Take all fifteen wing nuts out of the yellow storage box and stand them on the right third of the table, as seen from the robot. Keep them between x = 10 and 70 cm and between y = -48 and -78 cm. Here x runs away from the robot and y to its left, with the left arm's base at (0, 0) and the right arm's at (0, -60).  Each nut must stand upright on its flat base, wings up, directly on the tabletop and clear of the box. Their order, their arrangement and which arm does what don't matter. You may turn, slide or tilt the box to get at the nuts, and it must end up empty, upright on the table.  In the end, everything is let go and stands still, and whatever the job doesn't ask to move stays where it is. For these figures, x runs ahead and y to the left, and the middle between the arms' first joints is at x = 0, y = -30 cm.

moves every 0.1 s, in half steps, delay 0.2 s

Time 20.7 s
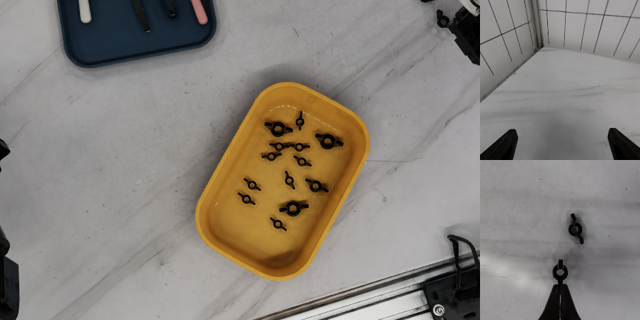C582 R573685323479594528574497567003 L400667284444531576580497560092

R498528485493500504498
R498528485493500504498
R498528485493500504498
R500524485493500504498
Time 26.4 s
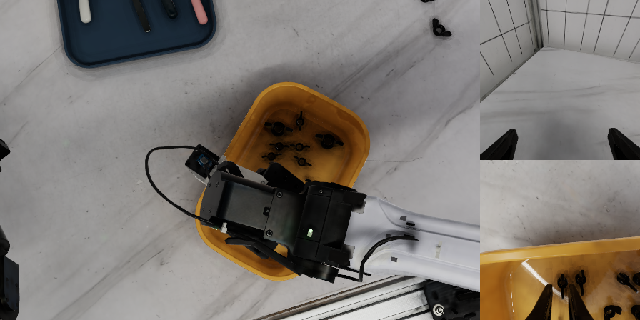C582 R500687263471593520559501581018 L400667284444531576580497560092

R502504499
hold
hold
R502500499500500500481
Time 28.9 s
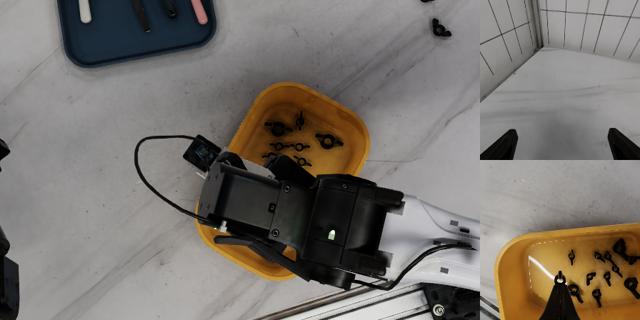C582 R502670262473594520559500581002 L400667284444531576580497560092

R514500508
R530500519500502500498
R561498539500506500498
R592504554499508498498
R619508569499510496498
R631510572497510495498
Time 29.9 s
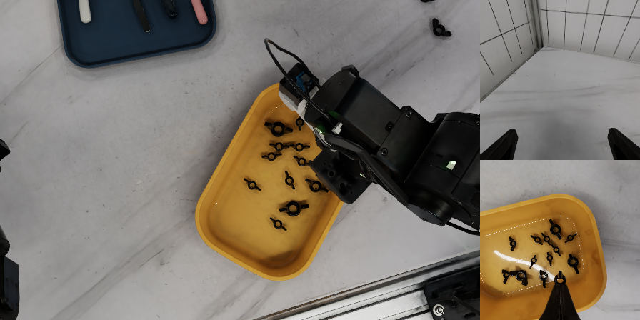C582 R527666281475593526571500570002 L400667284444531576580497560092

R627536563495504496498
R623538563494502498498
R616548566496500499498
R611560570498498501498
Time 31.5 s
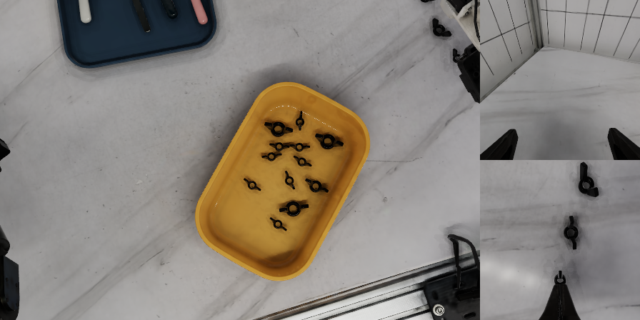C582 R576686311483594530583496556002 L400667284444531576580497560092

R497524489494498507498
R497524489494498507498
R497520489494498505498
R495510494
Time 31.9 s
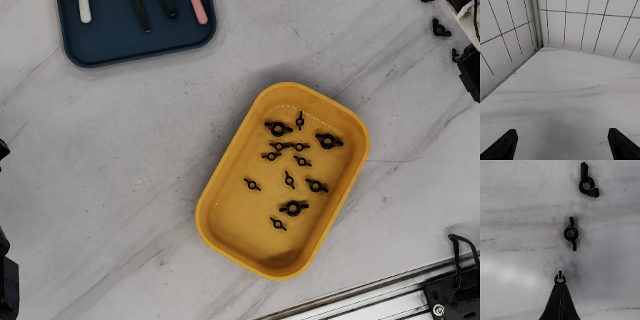C582 R576687311482594530582497557002 L400667284444531576580497560092

R496504499
hold
hold
hold
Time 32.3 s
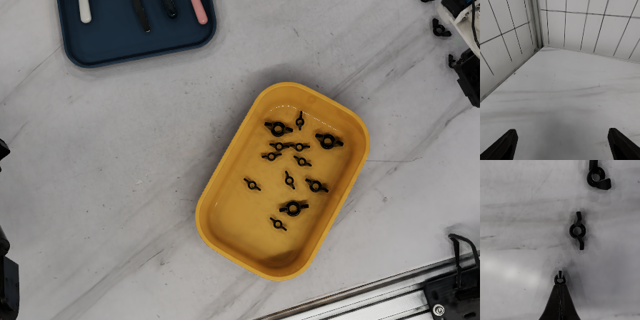C582 R575689310481594528582500557002 L400667284444531576580497560092

R501500498498500499522
R501498498498500499522
R497478495498500499516
R493458494
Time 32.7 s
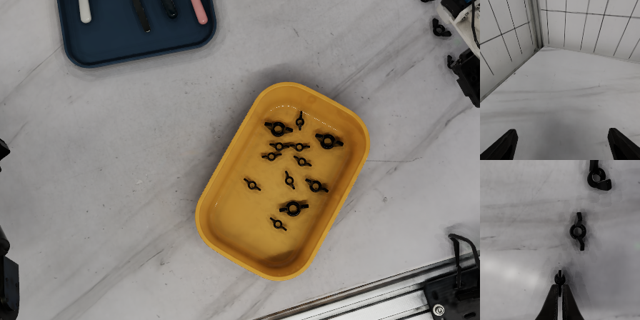C582 R575689310480594528582500557015 L400667284444531576580497560092

R463428477500498500500
R437398467504496499500
R397398440504490499500
R379414423500490500500
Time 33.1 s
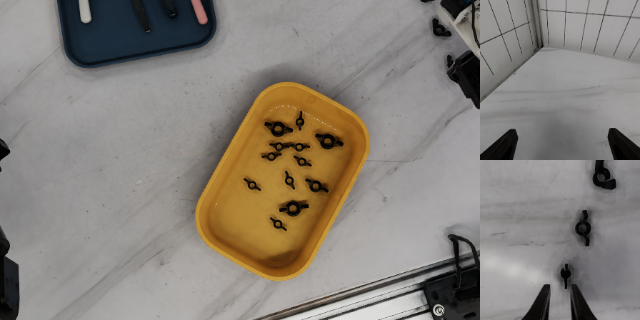C582 R573685308480594526581501559023 L400667284444531576580497560092

R371444408494492498500
R371460406493494496500
R372470412497496497500
R372472418501498498500
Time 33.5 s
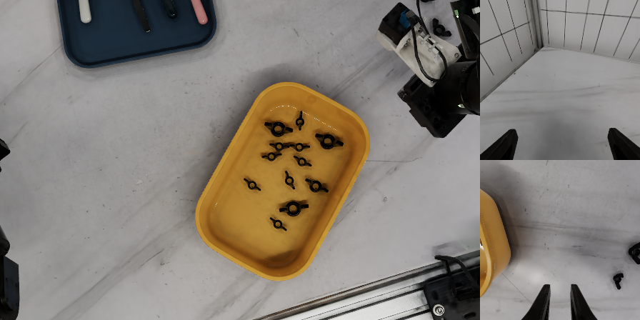C582 R550673295474594524570501571023 L400667284444531576580497560092

R370480424502500499500
R365488429502500499500
R371496437502502499500
R374496446506504502500
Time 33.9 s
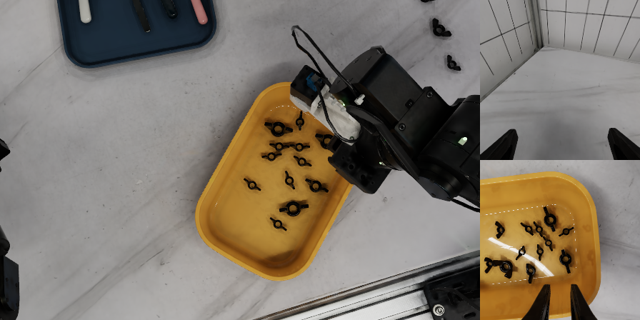C582 R527672278473595518559502580023 L400667284444531576580497560092

R399492466507510506500
R420490481508512507500
R454486499508514507500
R472482510508512507500
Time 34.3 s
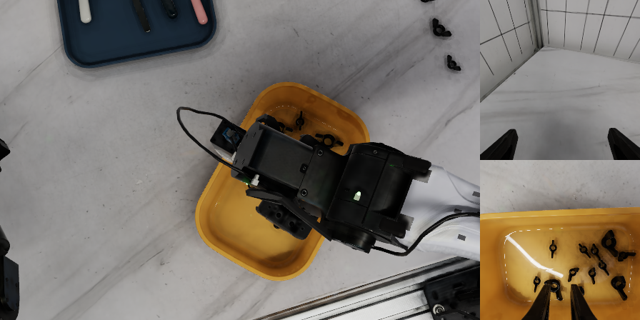C582 R509675267475596514554502584023 L400667284444531576580497560092

R484480512508510507500
R485480514509508505500
R488480513509506505500
R486480513509506505500
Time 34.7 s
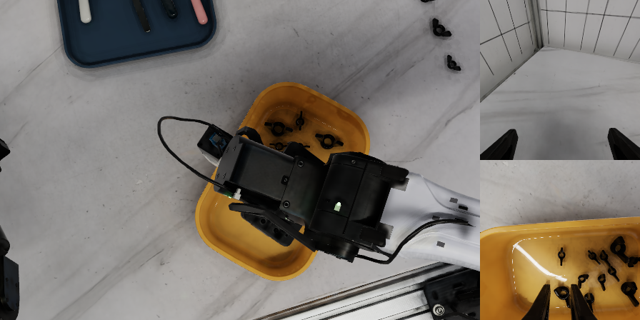C582 R506675266474595515557502582023 L400667284444531576580497560092

R489484509507504504500
R494490507505504504500
R497494503
hold
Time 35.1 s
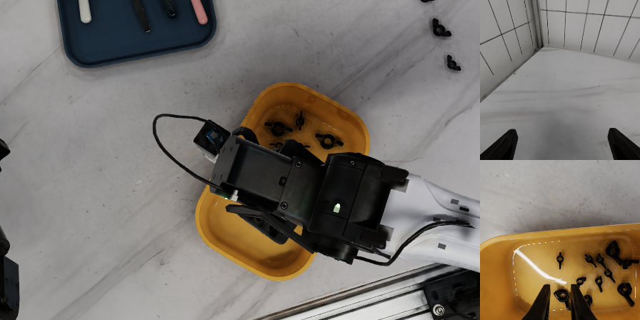C582 R504673267473595519558501581023 L400667284444531576580497560092

hold
hold
hold
R498512499
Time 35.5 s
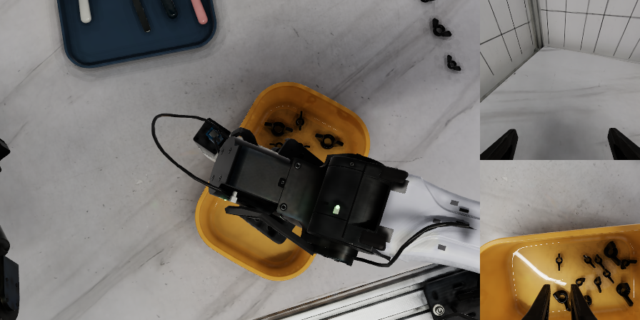C582 R504673267473594520559500580023 L400667284444531576580497560092

R499528498
R499554498
R506582495
R505584497
R502576499
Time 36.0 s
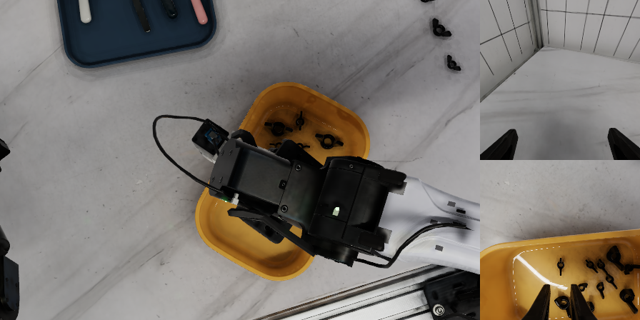C582 R503676268471593521559501581023 L400667284444531576580497560092

R498552499
R500538500
R502530499
R507528498
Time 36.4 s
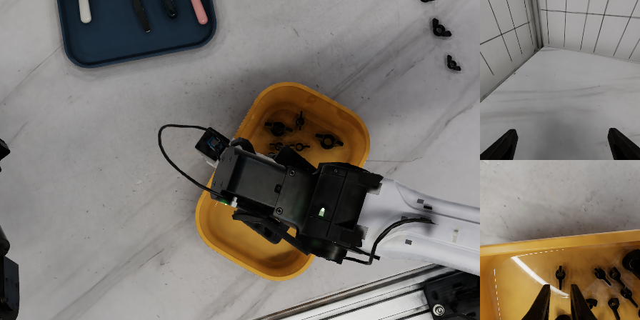C582 R503685267472594520559500581023 L400667284444531576580497560092

R512528495497500495500
R514528494498500493500
R516526494496500493500
R516524494496500493500
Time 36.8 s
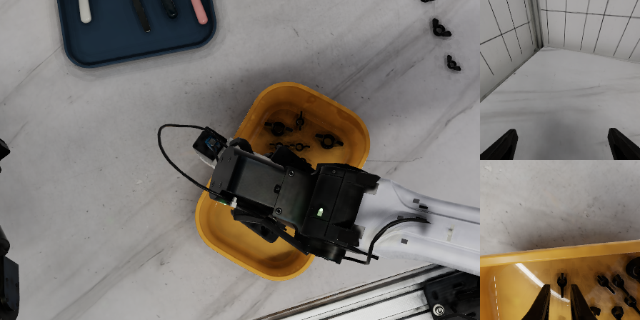C582 R502685268470593521559501581023 L400667284444531576580497560092

R516524494496500493500
R516524494496500493500
R514522494498500493500
R509514497
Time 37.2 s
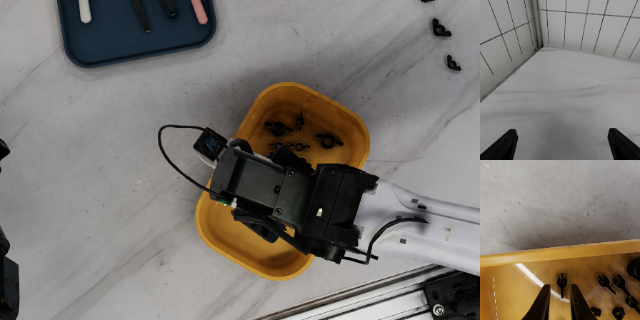C582 R502686268471593521559501581023 L400667284444531576580497560092

R504504499
hold
hold
R500498500500500500477
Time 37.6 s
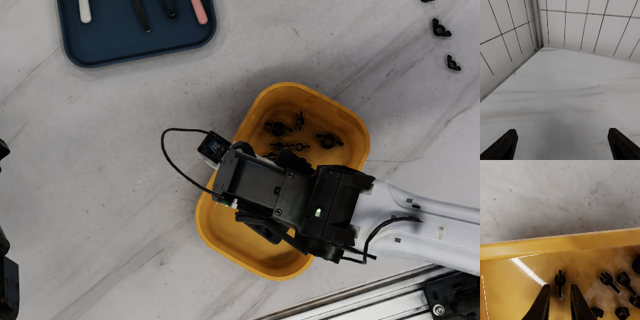C582 R504689267473594520559500581023 L400667284444531576580497560092

R500498500500500500477
R500498500500500500492
R500496500
R500480500
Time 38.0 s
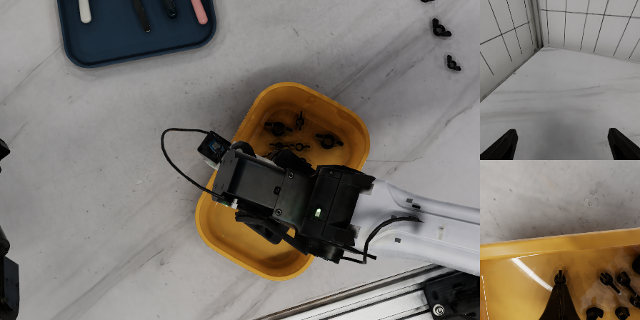C582 R504689267473594520559500581002 L400667284444531576580497560092

R500462500
R500424500
R498388499
R498382501
R505398497
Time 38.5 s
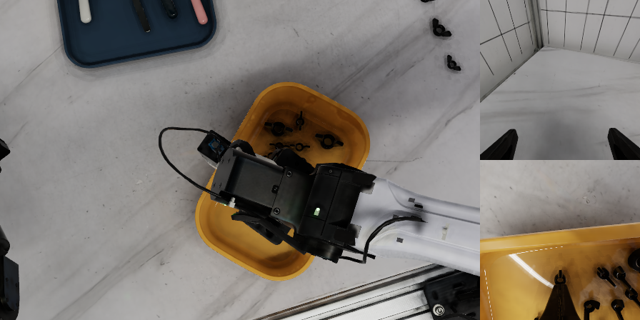C582 R504685267475595519559499580002 L400667284444531576580497560092

R514444494
R519474493498498493499
R514484494
R507482498
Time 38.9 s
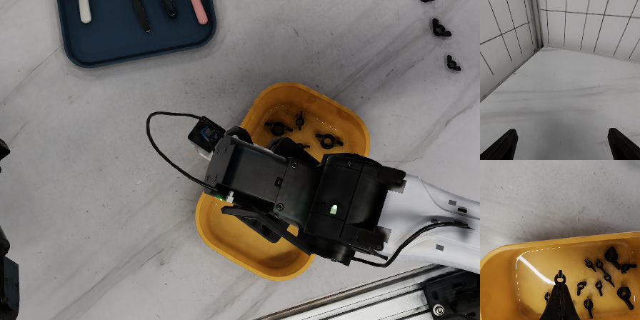C582 R503672268472594520559500580002 L400667284444531576580497560092

R501480498
R498480499
R496478501
R496482501
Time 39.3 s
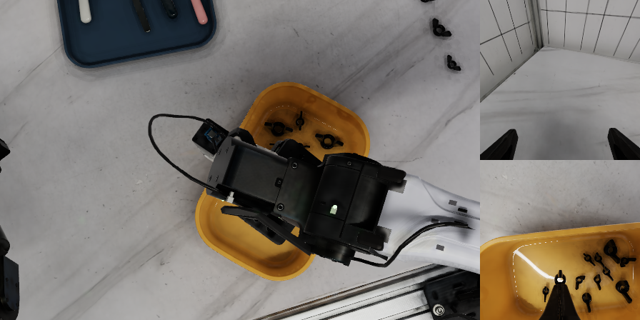C582 R504672267475595519560499580002 L400667284444531576580497560092

R496488501
hold
hold
hold
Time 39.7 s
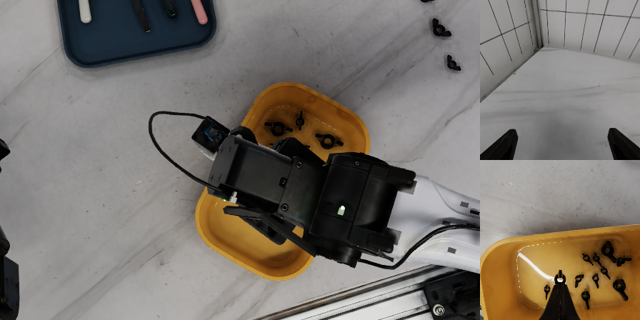C582 R504670267473594520559500580002 L400667284444531576580497560092

hold
R517502505
R536500513500502500498
R576498526498506499498
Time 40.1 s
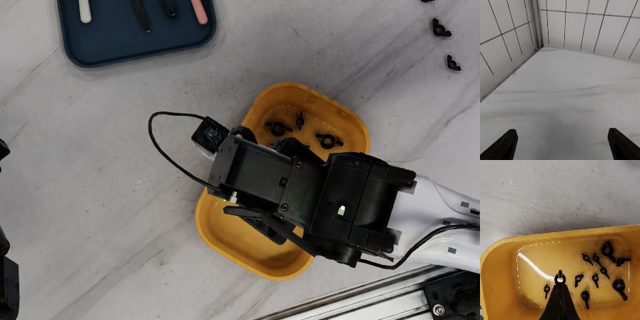C582 R504670267473594520559500581002 L400667284444531576580497560092

R611502539498510499498
R642506548499514498498
R654510550497512495498
R659518549497512495498
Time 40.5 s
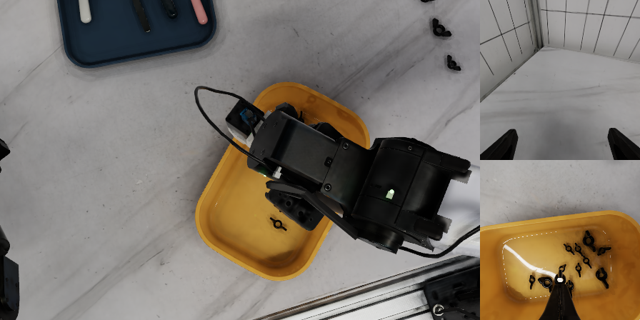C582 R515667272472593522563501578002 L400667284444531576580497560092

R659524547496510493498
R657534540494508492498
R653538539493506494498
R648550535493502496498
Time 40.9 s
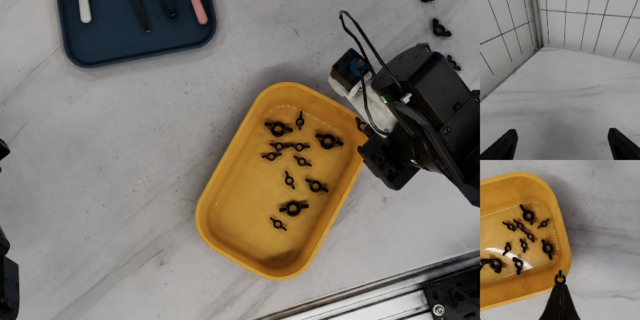C582 R541667284476593528573499568002 L400667284444531576580497560092

R642558536494500498498
R618572531496494501498
R595582532498490501498
R557584525499486504498
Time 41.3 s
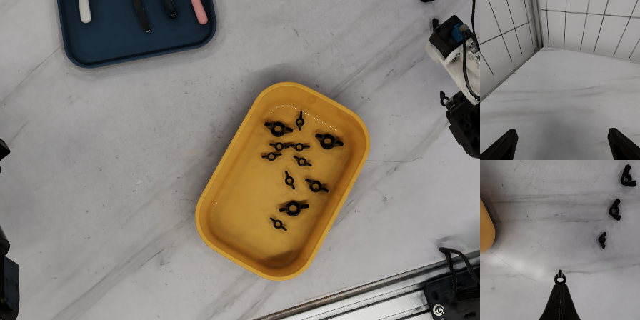C582 R568672292482594528582498558002 L400667284444531576580497560092

R532578520503484505498
R508558515505486506498
R499546510505490506498
R496534507503494505498
